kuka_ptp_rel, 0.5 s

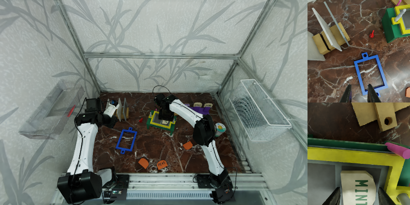R joints 39 132 122 -76 7 49, 374 -31 100, 13 -4 -99, -20 -98 1, 52. L joints 11 69 70 -61 19 31, 290 294 233, 51 -25 -82, -44 -90 0, 22. Camera -115 62 886, 64 -1 -77, 0 -100 1

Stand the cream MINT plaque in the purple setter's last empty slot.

R: PTP_REL {A1 -0.09, A2 0.04, A3 -0.03, A4 0.11, A5 0.09, A6 -0.15}
R: GRIP(12.6)
L: GRIP(22.4)
